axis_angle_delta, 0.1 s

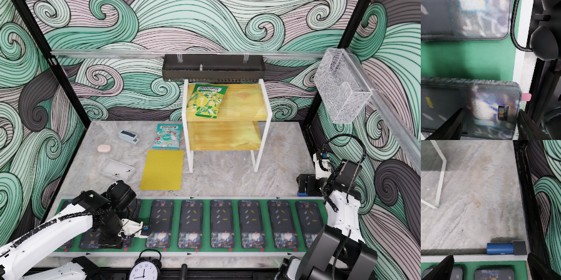R 314 -433 142, 69 1 -72, 0 -100 -1, 90. L 131 233 80, 1 2 -100, -100 2 -1, 59. Camera -130 -60 887, 65 -1 -76, 0 -100 1

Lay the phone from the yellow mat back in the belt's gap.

right position: 0.0 0.0 0.0; rotation: 0.32 -0.59 0.74 0.2; gripper: 8.9
left position: 0.5 -0.4 -1.8; rotation: -0.27 -0.74 0.61 2.0; gripper: 1.9
